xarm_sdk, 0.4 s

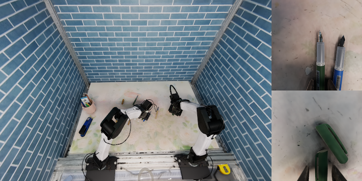R 371 -274 17, 26 -16 -95, -53 -85 -1, 31. L 349 -11 15, 34 -23 -91, -56 -83 0, 20. Camera -107 86 906, 64 -2 -77, -3 -100 0
right.set_servo_cartesian([371.2, -274.4, 16.7, -179.6, -17.9, -32.1])
right.set_gripper_position(288)
left.set_servo_cartesian([349.3, -10.9, 14.7, 179.9, -24.3, -33.9])
left.set_gripper_position(186)

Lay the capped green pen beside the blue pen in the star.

right.set_servo_cartesian([371.5, -274.4, 16.2, -179.6, -18.1, -31.9])
right.set_gripper_position(287)
left.set_servo_cartesian([351.2, -11.8, 15.7, 180.0, -24.7, -34.0])
left.set_gripper_position(188)
